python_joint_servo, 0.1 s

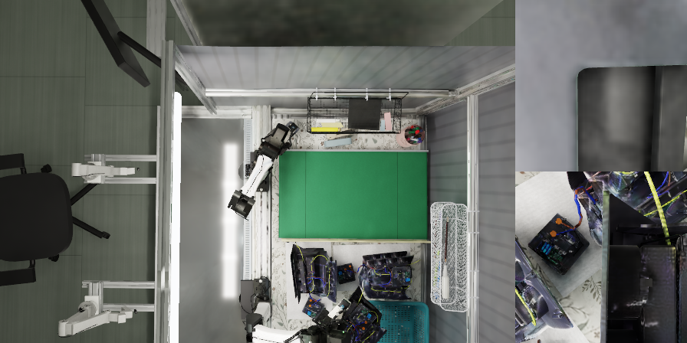R joints 0 80 102 -78 -15 -53, 312 -256 343, 52 27 -81, 77 -56 31, 3. L joints 62 43 29 -54 3 18, 87 450 84, 22 29 -93, 69 -72 -7, 59. Camera 19 247 1993, -2 3 -100, 100 0 -2
right.servo_j([-0.007, 1.401, 1.789, -1.365, -0.256, -0.925])
right.gripper.move(0.003)
left.servo_j([1.076, 0.753, 0.509, -0.948, 0.052, 0.312])
left.gripper.move(0.059)

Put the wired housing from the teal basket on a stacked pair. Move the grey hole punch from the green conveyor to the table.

right.servo_j([0.036, 1.346, 1.720, -1.413, -0.378, -1.042])
right.gripper.move(0.000)
left.servo_j([1.267, 0.798, 0.499, -0.852, 0.194, 0.623])
left.gripper.move(0.018)
